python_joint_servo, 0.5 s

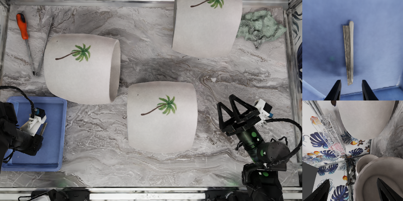R joints -4 58 14 42 -35 101, 316 -231 201, 86 51 -3, -14 16 -98, 75. L joints 23 89 49 -56 -4 41, 194 399 29, -13 3 -99, -32 -95 2, 34. Camera 199 5 902, 17 -2 -98, 0 -100 2
right.servo_j([-0.061, 1.009, 0.241, 0.734, -0.605, 1.755])
right.gripper.move(0.075)
left.servo_j([0.394, 1.553, 0.860, -0.984, -0.069, 0.721])
left.gripper.move(0.034)

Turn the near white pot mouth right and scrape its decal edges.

left.servo_j([0.398, 1.458, 1.058, -1.250, -0.068, 0.726])
